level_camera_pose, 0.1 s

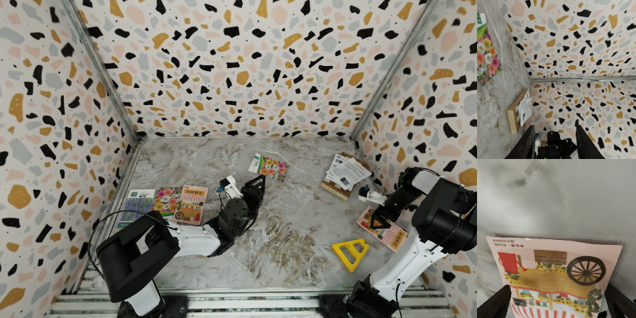R 559 775 345, -11 99 -10, 74 15 66, 94. L 85 585 390, 49 0 87, 0 -100 0, 39. Camera 795, 1 77 64, 100 -1 0
R640694336489599490574515566094 L521646348549500587500400500039

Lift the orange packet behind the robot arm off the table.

R638695334489599490574515565095 L521646348549500587500400500040
